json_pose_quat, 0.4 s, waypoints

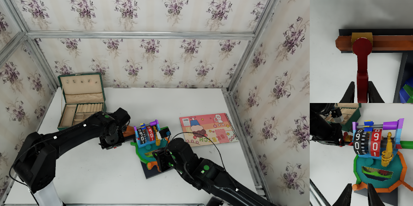R 211 -84 175, 57 56 -61, 52 -81 -26, 24. L 295 119 73, 15 7 -99, 35 -94 -1, 20. Camera -113 -62 867, 65 -1 -76, 0 -100 2
{"right": {"position": [0.211, -0.084, 0.175], "rotation": [0.232, -0.874, -0.199, -0.378], "gripper": 0.024}, "left": {"position": [0.295, 0.119, 0.073], "rotation": [0.019, -0.981, -0.177, -0.079], "gripper": 0.020}}

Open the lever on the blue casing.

{"right": {"position": [0.211, -0.084, 0.176], "rotation": [0.232, -0.874, -0.198, -0.379]}, "left": {"position": [0.296, 0.119, 0.075], "rotation": [0.016, -0.982, -0.170, -0.082], "gripper": 0.019}}
